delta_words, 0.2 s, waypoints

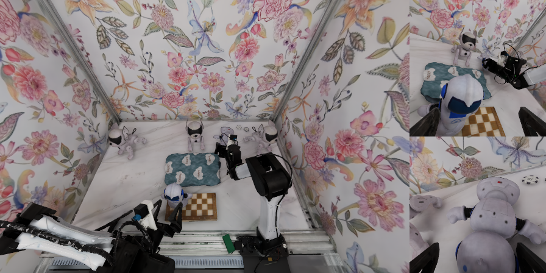R 119 738 547, -15 33 93, 96 27 5, 95. L -132 583 161, 30 15 94, 88 -42 -22, 96. Camera 796, 0 77 64, 100 0 0

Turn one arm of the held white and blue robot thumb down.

R right 3 down 20 away 7 tipnear 3 open 1 L left 17 down 2 near 4 tipaway 3 tipleft 10 open 1
